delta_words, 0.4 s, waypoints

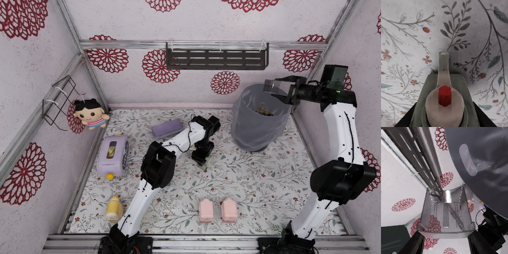R 340 491 617, -68 32 66, -13 83 -54, 55. L 63 826 494, 8 100 -4, 49 0 87, 57. Camera 879, 0 76 65, 100 0 0

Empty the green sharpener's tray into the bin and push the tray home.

R down 1 tipaway 34 ccw 16 tipright 33 close 4 L left 1 down 10 tipnear 1 tipleft 1 close 11
